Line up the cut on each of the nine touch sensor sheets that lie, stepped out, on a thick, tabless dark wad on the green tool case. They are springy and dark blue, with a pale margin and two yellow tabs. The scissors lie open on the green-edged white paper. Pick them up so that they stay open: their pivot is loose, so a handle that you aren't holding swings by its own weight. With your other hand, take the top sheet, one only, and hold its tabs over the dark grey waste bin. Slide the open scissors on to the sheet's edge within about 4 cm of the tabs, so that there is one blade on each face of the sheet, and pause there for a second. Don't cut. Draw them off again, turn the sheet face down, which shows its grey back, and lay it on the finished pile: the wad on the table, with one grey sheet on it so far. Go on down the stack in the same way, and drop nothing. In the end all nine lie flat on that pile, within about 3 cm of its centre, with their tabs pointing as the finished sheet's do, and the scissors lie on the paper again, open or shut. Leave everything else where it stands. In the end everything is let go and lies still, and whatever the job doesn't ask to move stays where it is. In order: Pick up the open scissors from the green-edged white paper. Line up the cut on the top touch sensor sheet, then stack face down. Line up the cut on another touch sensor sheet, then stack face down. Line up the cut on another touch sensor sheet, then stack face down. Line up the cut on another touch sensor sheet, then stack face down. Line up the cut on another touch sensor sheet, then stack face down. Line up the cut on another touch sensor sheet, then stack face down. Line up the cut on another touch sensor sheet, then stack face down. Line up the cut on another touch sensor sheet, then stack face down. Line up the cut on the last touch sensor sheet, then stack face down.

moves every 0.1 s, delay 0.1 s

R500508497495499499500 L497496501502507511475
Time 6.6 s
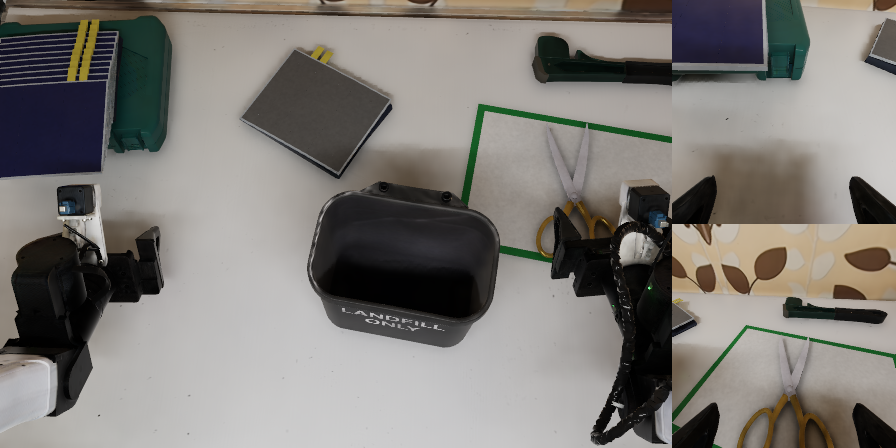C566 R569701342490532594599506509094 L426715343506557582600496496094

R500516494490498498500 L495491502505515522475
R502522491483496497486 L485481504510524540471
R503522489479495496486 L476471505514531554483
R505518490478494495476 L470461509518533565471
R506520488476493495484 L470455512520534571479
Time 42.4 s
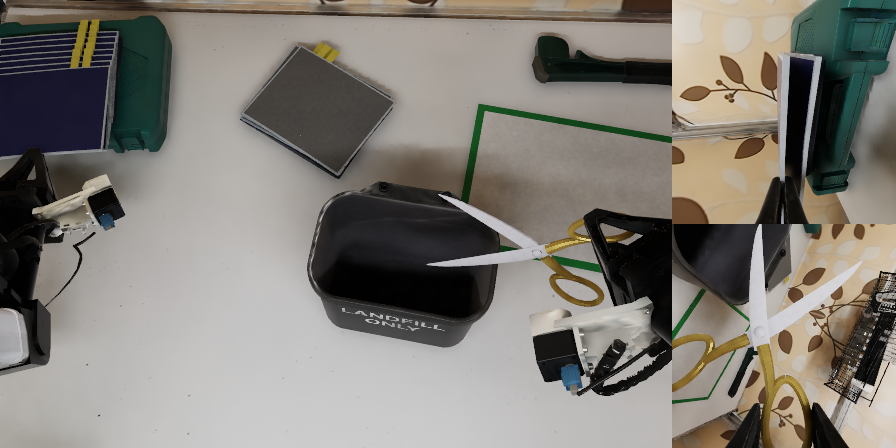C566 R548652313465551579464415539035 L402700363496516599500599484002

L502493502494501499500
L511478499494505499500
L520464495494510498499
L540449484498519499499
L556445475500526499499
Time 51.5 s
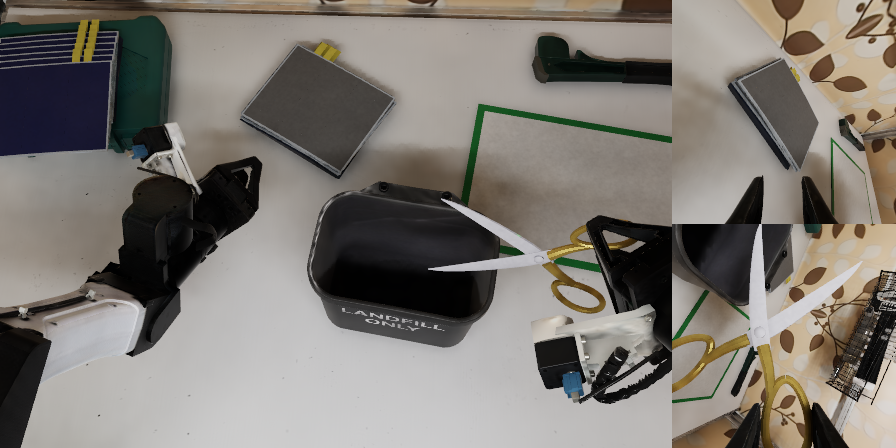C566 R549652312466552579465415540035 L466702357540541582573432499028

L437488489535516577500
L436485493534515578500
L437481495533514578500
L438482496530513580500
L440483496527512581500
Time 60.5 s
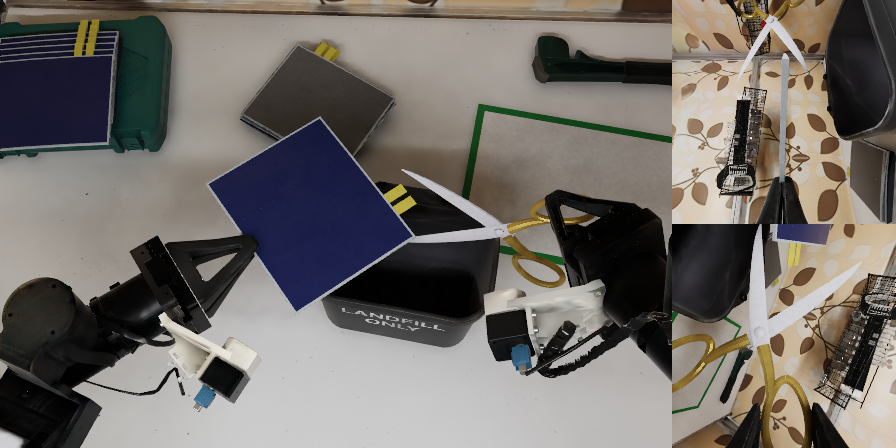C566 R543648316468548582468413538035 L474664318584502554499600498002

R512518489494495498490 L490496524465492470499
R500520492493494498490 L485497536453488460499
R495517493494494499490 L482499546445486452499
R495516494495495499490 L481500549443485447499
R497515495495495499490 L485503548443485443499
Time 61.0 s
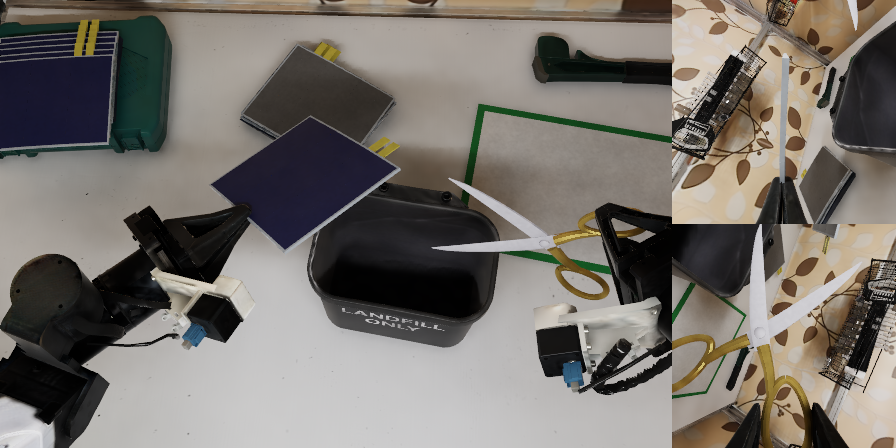C566 R549648313468548582468413538035 L472665328578502562534582454002

R497515495495496499490 L487505548445485441499
R498514496496497499490 L490508548446485439499
R498510497497498499490 L492510548448485438499
R499505498 L495513548449486436499
L499516547451486435499
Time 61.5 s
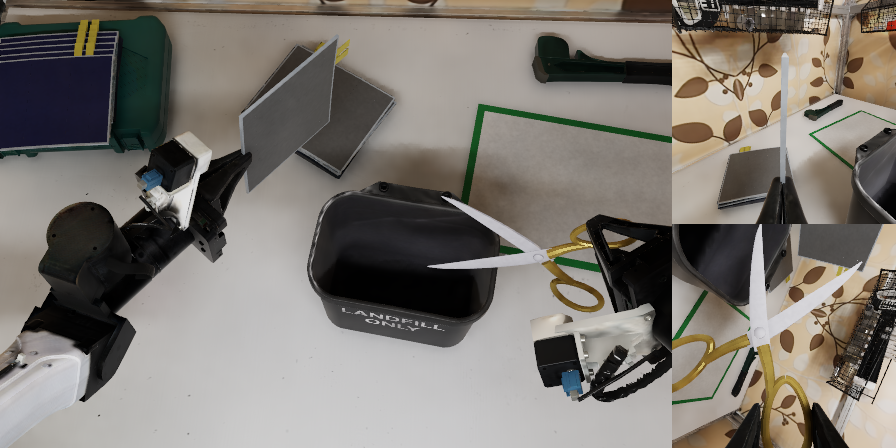C566 R549652312466551579466415540035 L472671346567506574574498433002

L502519547453486434499
L505522546454486434499
L508527545457487434499
L509531544460486435499
L508540539467488444499
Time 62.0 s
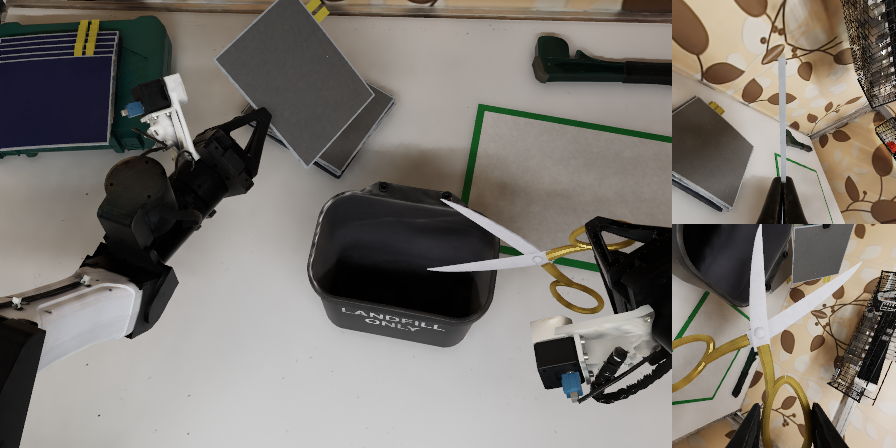C566 R548652312466552578465415540035 L475682365558510581549417475002

L507546534473489452499
L504547524483492468499
L502545515491495481499
L500535507496497491499
L499528503499499497499
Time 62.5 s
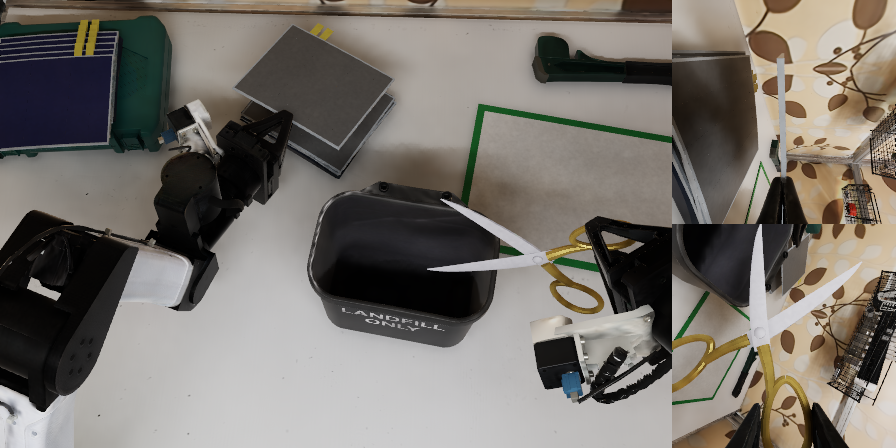C566 R548652312466552578465415540035 L478703375553514584510401511002

L500519501500499499499
L500516501500499500499
L499514500
L499512499
L498510499500500501517
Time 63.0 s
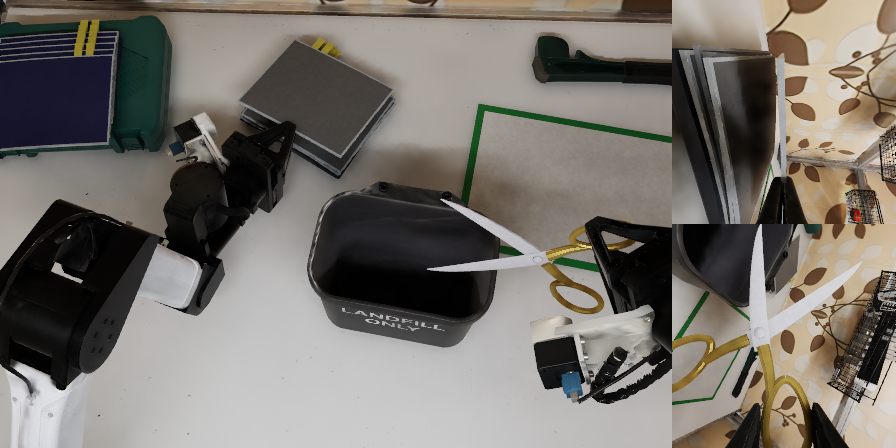C566 R548652312466552578465415540035 L478709376552515584508401513002

L499508499500500501517
L499507499500500501513
L499508499
L499508499
L499507499
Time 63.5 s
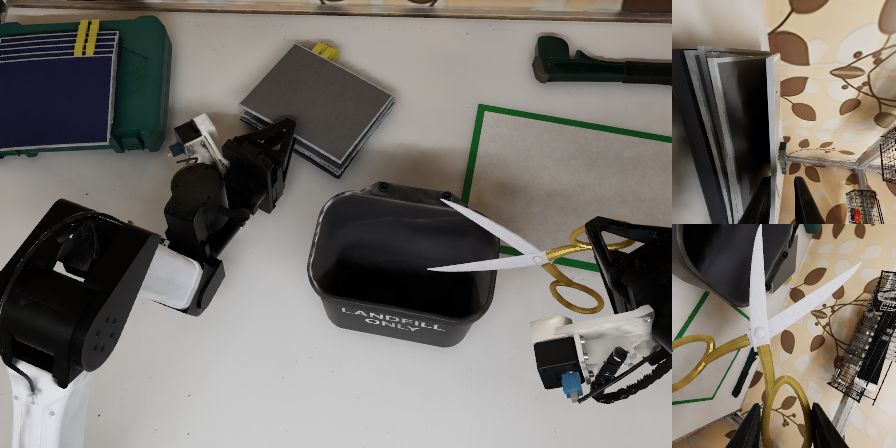C566 R548652312466552578465415540035 L478710376552515584508401513017

L499505499
hold
hold
hold
L499502500
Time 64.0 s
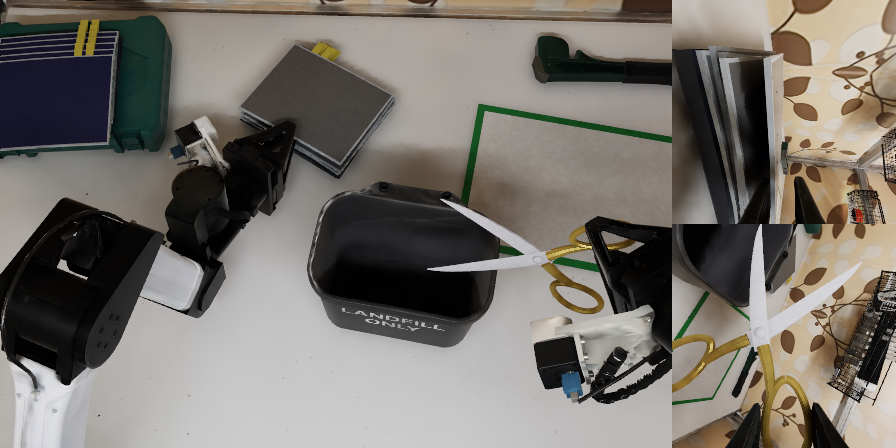C566 R548652312466552578465415540035 L478711376552515584508401513017

L499502500
L499502500
hold
hold
L498513496482500509500
L497525492466500518500
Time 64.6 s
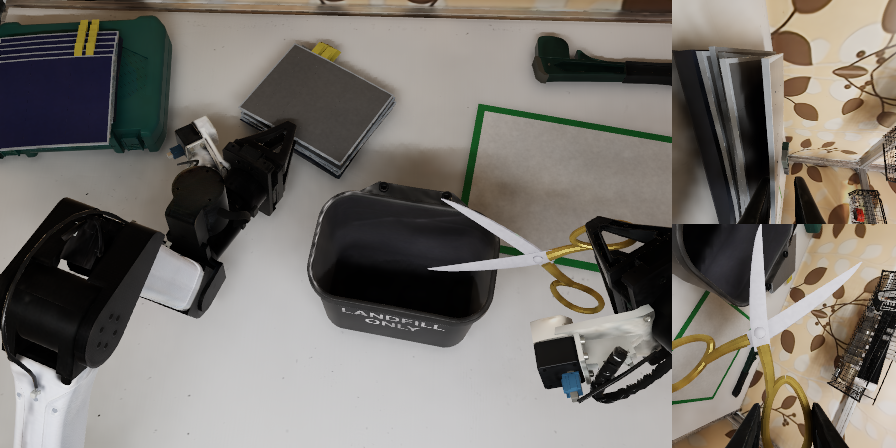C566 R549652312466552578465415541035 L478712376552517584510401514017

L495510491472500518506
L492494489484500514506
L479494470495503523505
L469492455502506532500
L463475449516511548505
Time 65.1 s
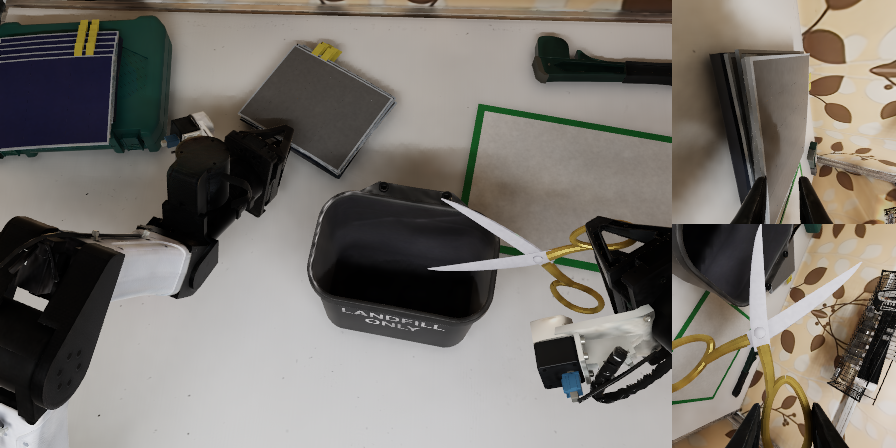C566 R549652312466552578465415541035 L476712372548542577530410531024

L462456455530517559500
L457457469538520566500
L451467479539520570500
L442480489537517573500
L439483493536515574500
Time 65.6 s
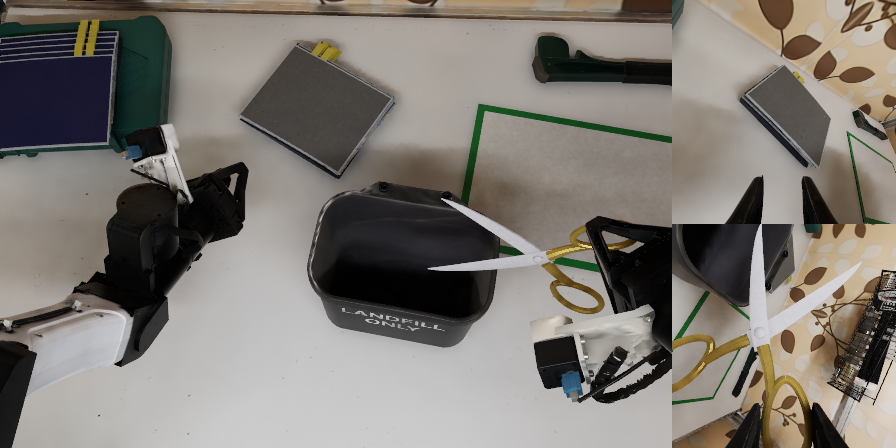C566 R549652312466552578465415541035 L460702356536541584584447489028

L439481497535515575500
L440478500534515576500
L439477502531513577500
L441479502528512579500
L442486503523510579500
